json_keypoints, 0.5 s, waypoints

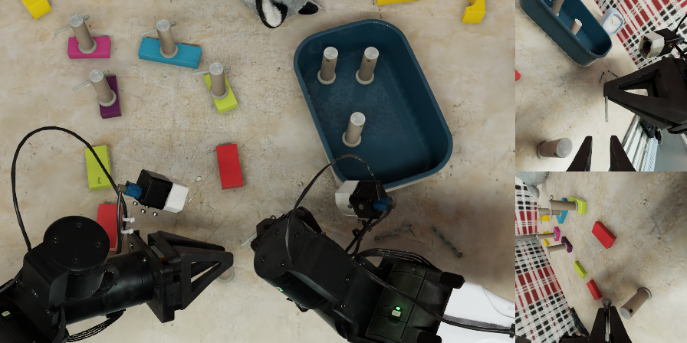R 205 -9 128, 59 42 -69, -51 -47 -72, 3. L 175 48 122, 32 -87 -39, -58 -50 65, 15. Camera -2 0 853, 36 0 -93, 0 -100 0
{"right": {"points": [134.4, -59.9, 211.0, 210.8, -3.8, 136.5, 199.0, -14.6, 119.9]}, "left": {"points": [136.3, 152.1, 168.6, 164.3, 39.3, 133.7, 184.7, 57.0, 110.8]}}

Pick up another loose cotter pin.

{"right": {"points": [138.8, -56.0, 222.5, 220.7, -0.9, 153.6, 210.9, -9.2, 138.2]}, "left": {"points": [141.1, 149.4, 178.1, 175.5, 36.6, 149.7, 196.0, 53.9, 127.4]}}
